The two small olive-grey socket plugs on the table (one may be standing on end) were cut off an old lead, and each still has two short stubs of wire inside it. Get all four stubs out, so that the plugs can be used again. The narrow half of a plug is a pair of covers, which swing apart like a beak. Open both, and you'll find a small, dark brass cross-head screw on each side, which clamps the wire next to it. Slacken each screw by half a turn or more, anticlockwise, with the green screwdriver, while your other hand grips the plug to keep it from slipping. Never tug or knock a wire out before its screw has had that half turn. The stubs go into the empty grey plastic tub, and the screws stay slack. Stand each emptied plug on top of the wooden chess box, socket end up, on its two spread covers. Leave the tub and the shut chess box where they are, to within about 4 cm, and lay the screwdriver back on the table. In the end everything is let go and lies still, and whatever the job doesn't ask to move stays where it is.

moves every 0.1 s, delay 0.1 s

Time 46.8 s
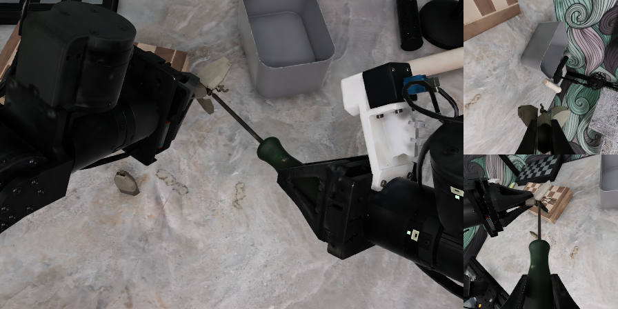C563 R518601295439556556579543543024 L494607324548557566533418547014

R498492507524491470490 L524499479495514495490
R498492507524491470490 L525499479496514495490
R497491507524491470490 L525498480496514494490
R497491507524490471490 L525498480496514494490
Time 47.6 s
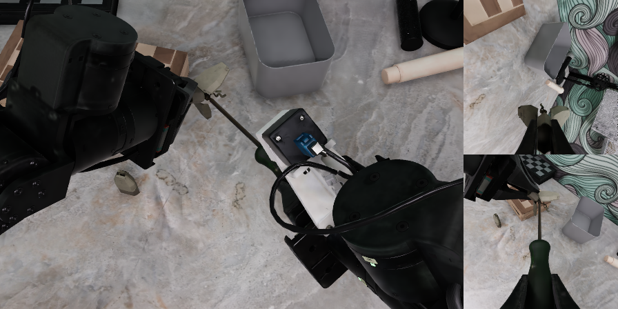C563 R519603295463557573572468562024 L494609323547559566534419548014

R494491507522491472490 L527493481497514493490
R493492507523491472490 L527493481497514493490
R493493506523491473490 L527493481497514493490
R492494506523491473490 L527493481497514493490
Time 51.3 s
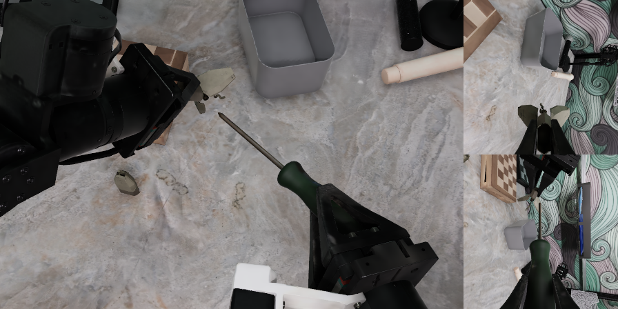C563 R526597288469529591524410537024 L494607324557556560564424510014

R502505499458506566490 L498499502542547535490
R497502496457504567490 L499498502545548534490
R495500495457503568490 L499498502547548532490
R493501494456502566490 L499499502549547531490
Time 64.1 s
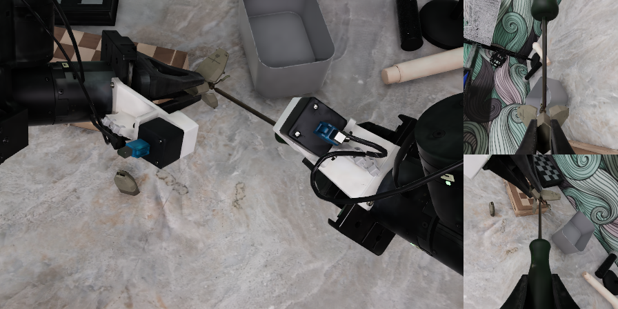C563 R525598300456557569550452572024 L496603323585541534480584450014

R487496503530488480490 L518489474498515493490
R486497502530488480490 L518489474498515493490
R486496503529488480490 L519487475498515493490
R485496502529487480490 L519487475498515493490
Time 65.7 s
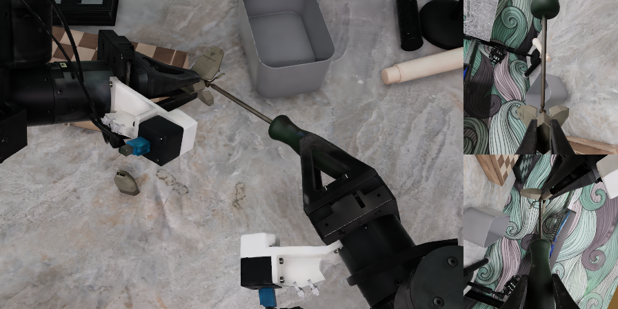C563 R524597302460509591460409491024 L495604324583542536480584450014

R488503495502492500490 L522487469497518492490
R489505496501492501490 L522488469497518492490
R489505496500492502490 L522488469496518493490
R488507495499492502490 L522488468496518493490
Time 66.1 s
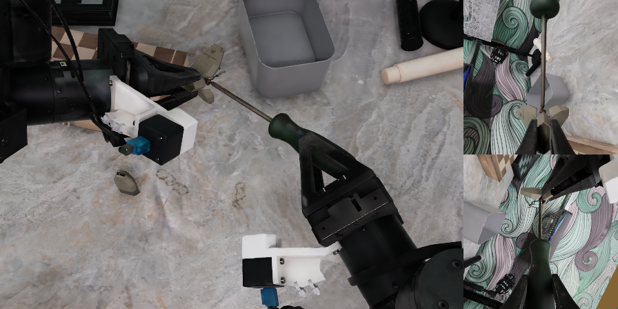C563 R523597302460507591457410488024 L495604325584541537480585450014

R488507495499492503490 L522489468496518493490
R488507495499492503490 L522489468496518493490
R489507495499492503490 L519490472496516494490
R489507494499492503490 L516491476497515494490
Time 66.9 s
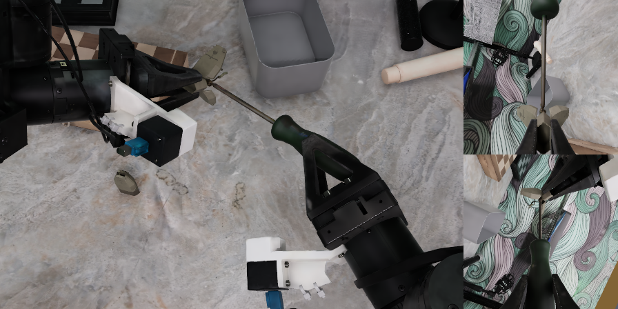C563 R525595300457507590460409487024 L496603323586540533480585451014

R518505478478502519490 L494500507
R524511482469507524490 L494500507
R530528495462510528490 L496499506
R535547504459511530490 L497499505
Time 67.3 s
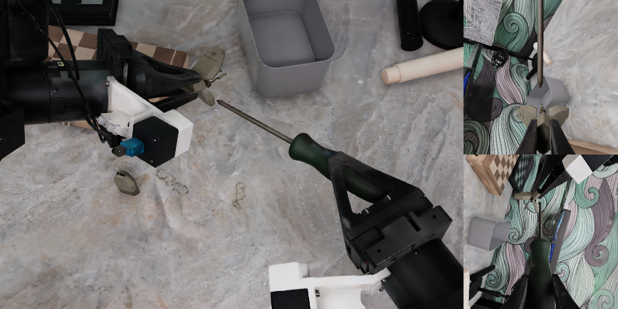C563 R530592294454514588482402506024 L495603324585540534480585451014

R537567513456511532490 L499498503502500497490
R533575514455509536490 L500497501504501494490
R526582511455507541490 L502495497507503489490
R520579508456506546490 L503494493509505486490
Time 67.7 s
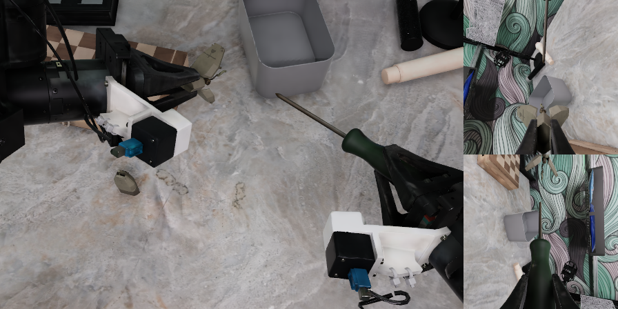C563 R547609302464534587518411543024 L495604324587536534482586453014

R514571508459506552490 L505488492511507484490
R511563510462507557490 L506481493514508482490
R509556511467508560490 L505479494514507484490
R508547512472510561490 L504483496511506486490
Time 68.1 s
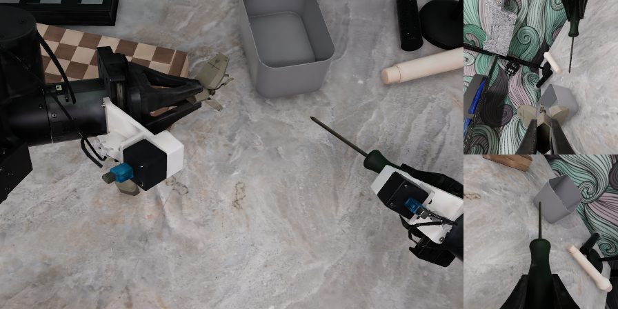C563 R558634308459553575562456565024 L496603320593520532492593463014

R500536509482506550490 L502489498507504491490
R495526507492503538490 L501494500504502494490
R490515504502499523490 L499498501501501497490
R490510503507498514490 L499502502
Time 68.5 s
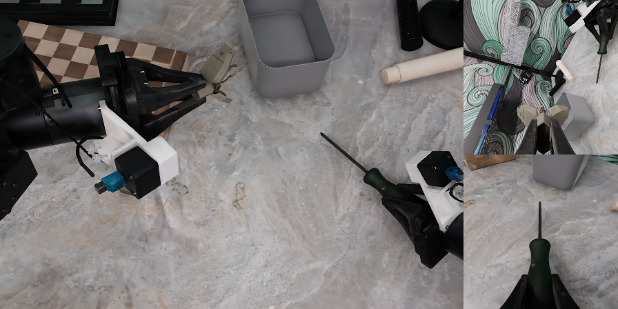C563 R560652309446552566578501563024 L497599320595511530498596471014

R493505502508498508490 L498505502
R495503500507499506490 L498506503
R496499499506499504490 L498506503
R497501496503500504490 L499505501
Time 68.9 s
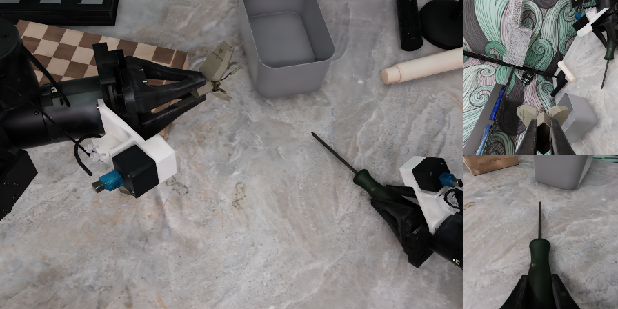C563 R559655312444546569577500563024 L497599320595511529499595470014

R497501493501500504490 L500503500
R496502490499500504490
R496502489498499504490
R496504488496499504490
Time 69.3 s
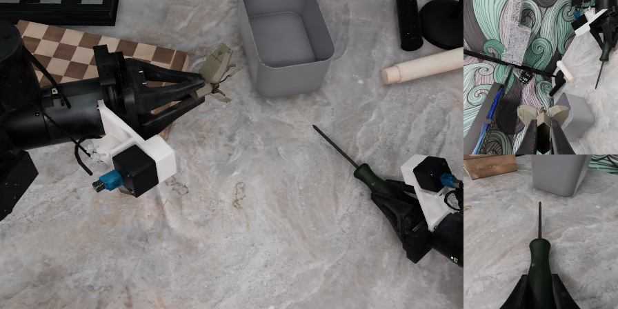C563 R559654313444542571578497563024 L497600320595511529499595469014

R496505488495499504490
R496506488495499504490
R497505489496500503490
R498504493497500502490
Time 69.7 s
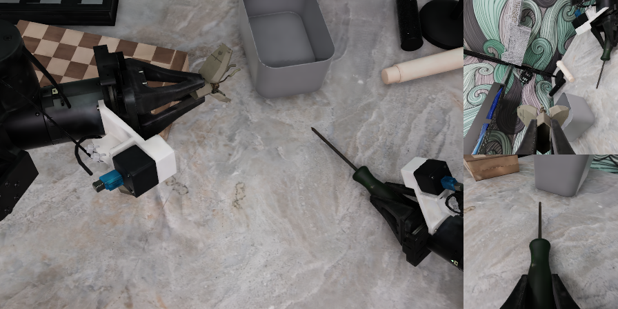C563 R558655311442543570577500564024 L497600320595511529499595469014

R499502497
hold
hold
hold
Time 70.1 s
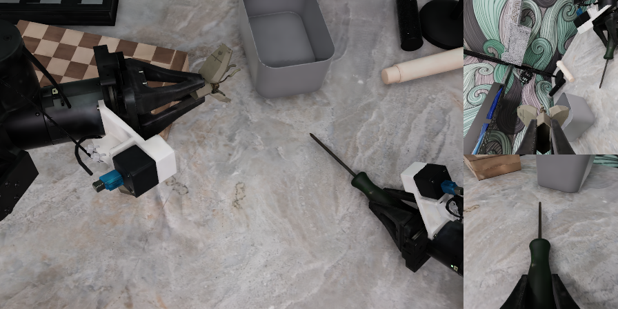C563 R558655310442543569577502564024 L497600320595511529499595469014

R500500500500500500527
R500500500500500500527
R501500500500500500523
hold
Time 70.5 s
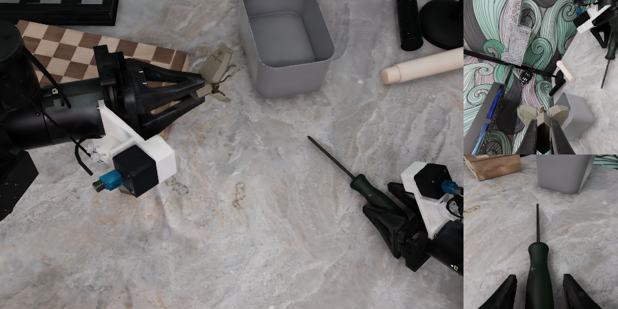C563 R558655310442543569577502564049 L497600320595511529499595469014

hold
hold
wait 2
R500494499
R500487499
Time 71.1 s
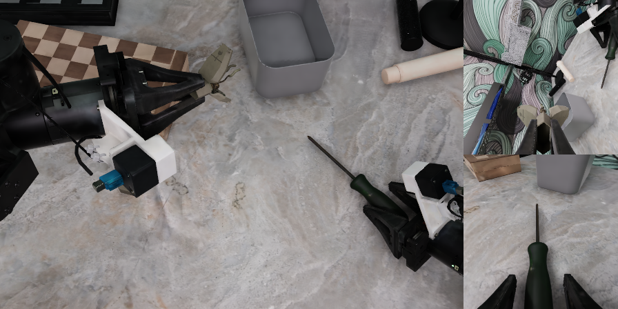C563 R558655310442543569577503564050 L497600320595511529499595469014

R499471501499500501500
R497463501498501503500
R486462502488502515500
R475467500478503526500
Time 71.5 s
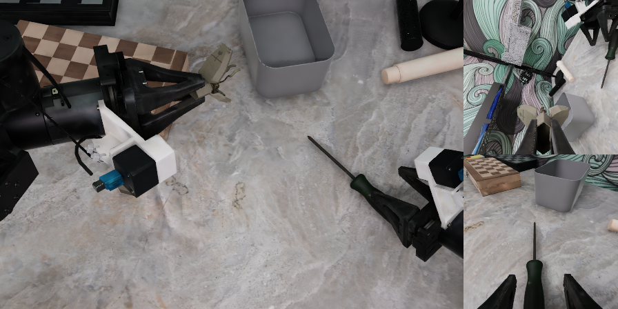C563 R558640312442536573578499563050 L497600320595511529499595469014

R464472501466503538500
R458468504461504546500
R456461508458504549500
R456455510456504550500
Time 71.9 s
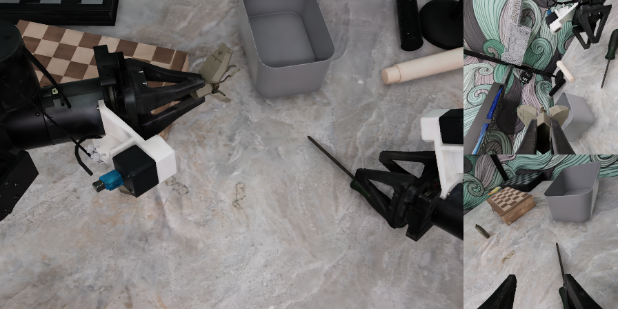C563 R545630313429533562569547555050 L497600320595511529499595469014

R456453512453502548500
R456452512451500546500
R455451512449498544500
R455451511447496542500
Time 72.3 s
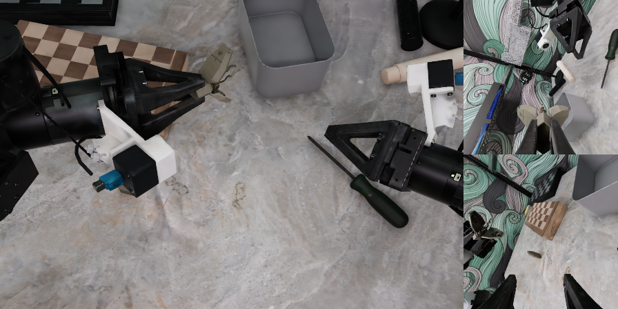C563 R531616317416524549538590521050 L497600320595511529499595469014

R456454511450495536500
R457455511453494532500
R460467511467495522468
R463478511479497515468
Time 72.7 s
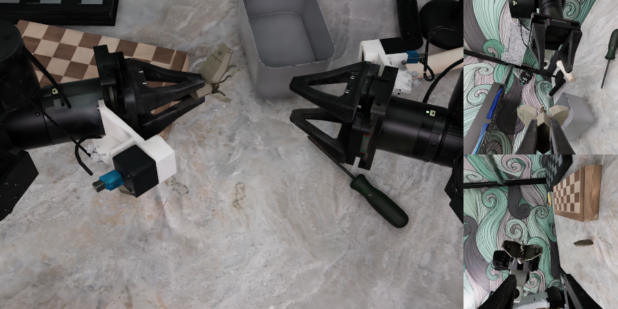C563 R518604321407516534508597476034 L497600320595511529499595469014

R471488509489499508484
R478490510496501505500
R488488510501503503500
R494486509504503502500
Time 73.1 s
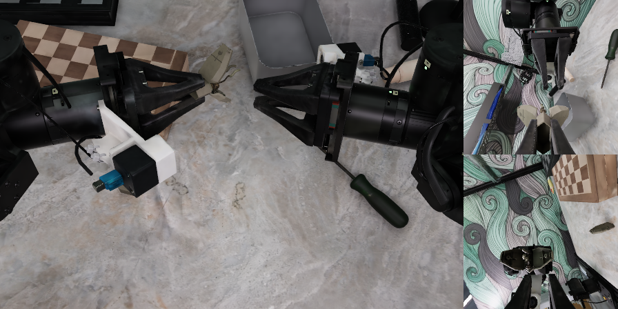C563 R510605321405516528504593463018 L497600320595511529499595469014

R497487508505503502500
R497487507505503502500
R497487507506503502500
R497488506505502501500
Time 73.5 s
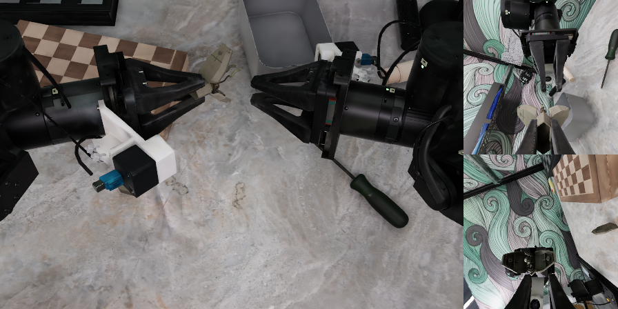C563 R510604322406515530503593463018 L497600320595511529499595469014

R497489505505502501500
R498492504504501501500
R499497501
hold
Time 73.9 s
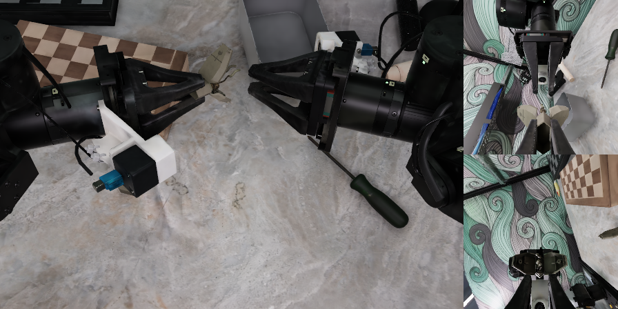C563 R509601323406512532501594467018 L497600320595511529499595469014

hold
R500502499
R500502499
R500502500
R500502500
R500502500
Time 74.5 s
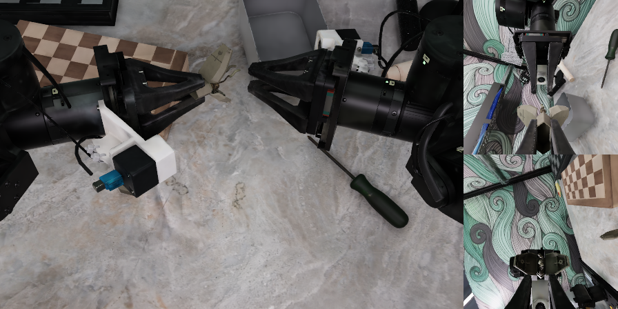C563 R509601324406512532501595467018 L497600320595511529499595469014

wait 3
R498501502
R496501504
R491501506
R487499508
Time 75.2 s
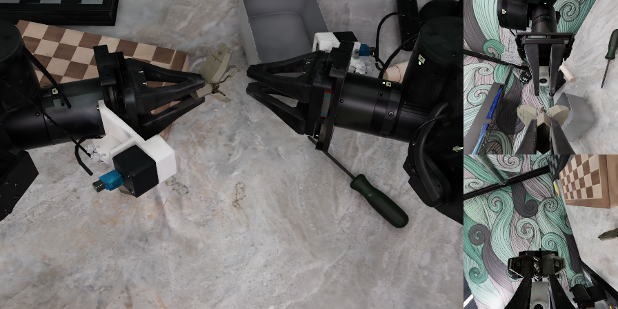C563 R508603324406513531502594466018 L497600320595511529499595469014

R489497507
R491496506
R493496506
R491496506
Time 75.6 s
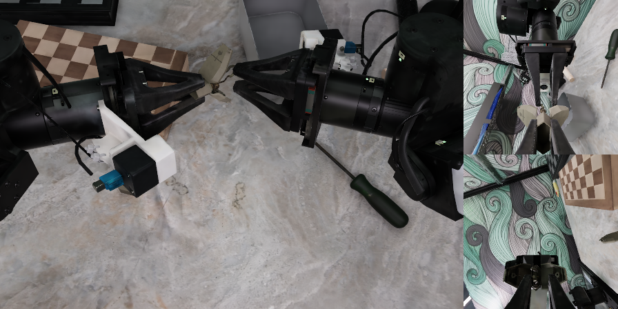C563 R505603325406513531502594467018 L497600320595511529499595469014

R491497506
R494497504
R495496504
R494496505
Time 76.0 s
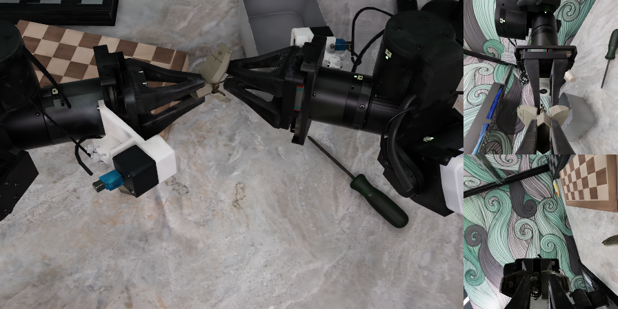C563 R502604326406513531503594467018 L497600320595511529499595469014

R494496504
R496497503
R498497502
R499496503
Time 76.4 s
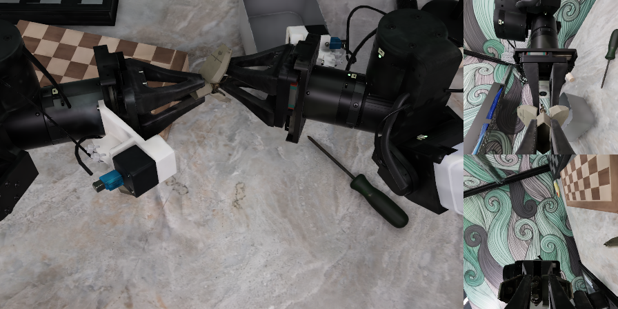C563 R501604327406513531503595467018 L497600320595511529499595469014

R499497502
R499497502
hold
hold
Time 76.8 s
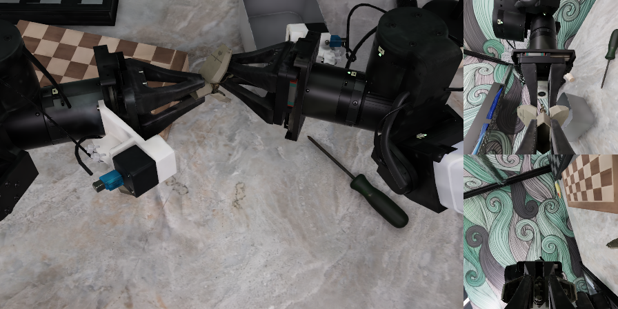C563 R501603327406513531502595467018 L497600320595511529499595469014

hold
hold
R500500500500500500481
R500500500500500500481
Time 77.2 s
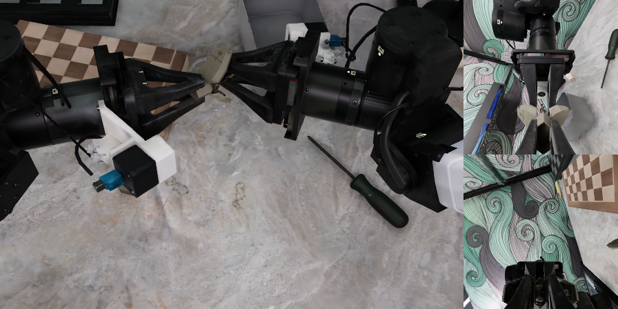C563 R501603327406512531502594467005 L497600320595511529499595469014

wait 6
R502499501
R504500502
R507500504
R510501506
R517503511
R525504516
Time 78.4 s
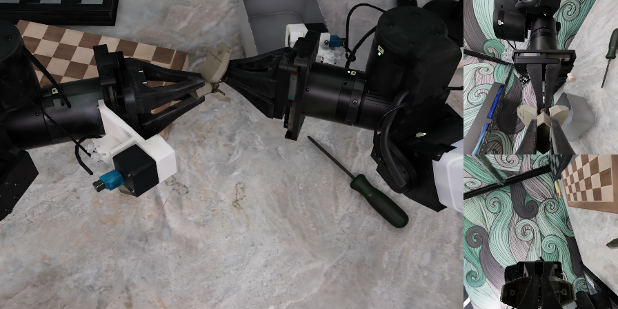C563 R501603327405512530502594467004 L497600320595511529499595469014

R530507523503504495497 L497500502498499500490
R528509525506506491497 L495500503496497500490
R520515524509508481497 L484502511484490501490
R518523527511511473497 L473504519473483501490
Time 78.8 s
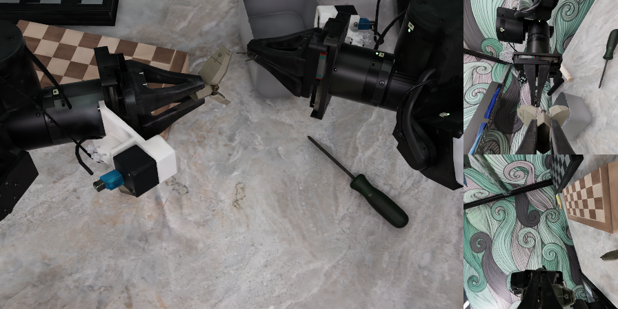C563 R510603337409515538504596473004 L496602320594514530498593463014

R518530530511512465497 L463503527464475501490
R521535531511512460497 L458499530460470500490
R522539531509509455497 L456501530457467499490
R523544528506506451497 L455506529455465499490
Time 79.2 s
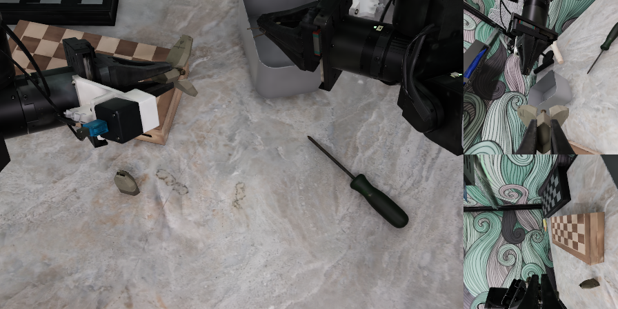C563 R514605349422533553531594488004 L484604330584529546511574433014

R524547526504502447497 L454511528455463499490
R526547523502499445497 L453512526455462499490
R527547521499495443497 L452516526456461499490
R529547518497492441497 L451521526456459499490
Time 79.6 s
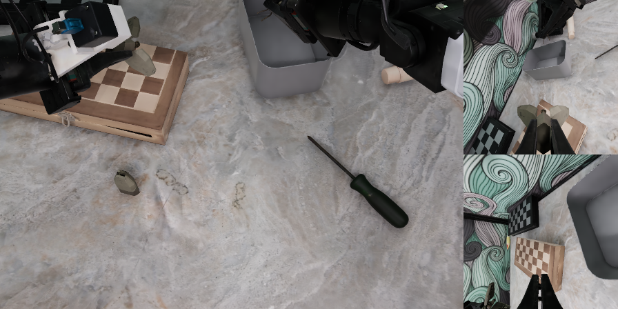C563 R517611361445558560570571496004 L471604339566549557539542418014

R531546516494487440497 L451524524458458500490
R533546513491484438497 L450523522459457501490
R532542506489485446497 L450520521462456502490
R530538498487486453497 L449519521464456503490
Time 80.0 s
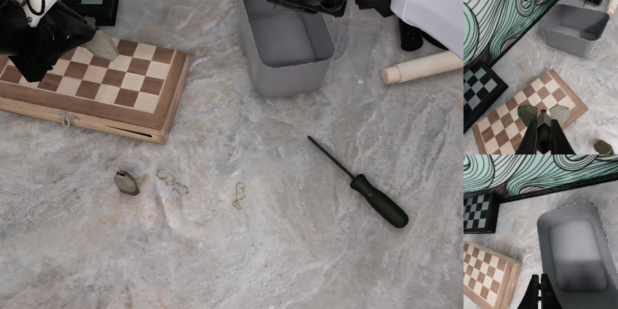C563 R521618374474577559596526508003 L457609349543572555571511430014

R526532486486490467497 L448519518466455504490
R521524484488494479497 L448520516467455505490
R516519481490497487497 L449521513470456507490
R512515485492498491497 L452523510472458508490
